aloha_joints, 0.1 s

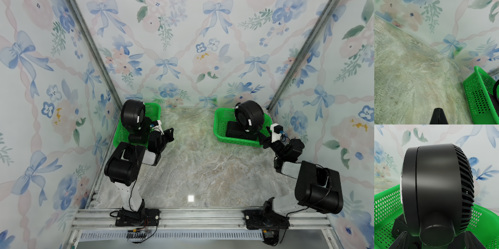R joints -22 86 27 56 -42 -10, 392 -343 199, 94 34 -6, 35 -93 13, 58. L joints -13 105 37 56 11 -42, 449 166 127, 89 -41 -22, -15 -71 69, 0. Camera -114 76 882, 63 0 -78, 0 -100 0
[-0.234, 1.831, 0.639, 0.970, 0.192, -0.727, 0.00, -0.388, 1.501, 0.463, 0.977, -0.735, -0.175, 0.63]

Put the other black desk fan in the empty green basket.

[-0.234, 1.831, 0.639, 0.970, 0.192, -0.727, 0.00, -0.419, 1.479, 0.412, 0.865, -0.766, -0.179, 0.63]
